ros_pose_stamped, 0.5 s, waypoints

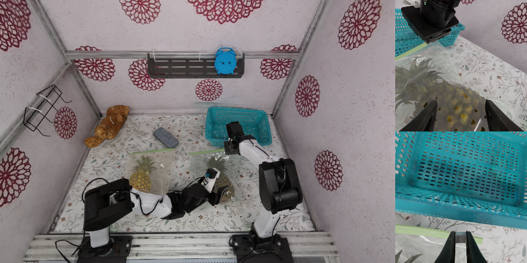R 418 -255 95, 51 -11 -85, 6 -98 16, 13. L 212 -164 122, 59 -75 -30, -73 -65 19, 61. Camera -133 -62 883, 64 -1 -76, -1 -100 0
right_pose: {position: {x: 0.4176, y: -0.2546, z: 0.0951}, orientation: {x: 0.961, y: 0.051, z: 0.263, w: 0.071}}
right_gripper: {position: 0.0129}
left_pose: {position: {x: 0.2122, y: -0.1636, z: 0.1218}, orientation: {x: 0.757, y: -0.278, z: 0.503, w: 0.311}}
left_gripper: {position: 0.0610}

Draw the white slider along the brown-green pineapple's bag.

right_pose: {position: {x: 0.4134, y: -0.2555, z: 0.0939}, orientation: {x: 0.963, y: 0.055, z: 0.252, w: 0.074}}
right_gripper: {position: 0.0000}
left_pose: {position: {x: 0.2030, y: -0.1525, z: 0.0941}, orientation: {x: 0.768, y: -0.293, z: 0.486, w: 0.296}}
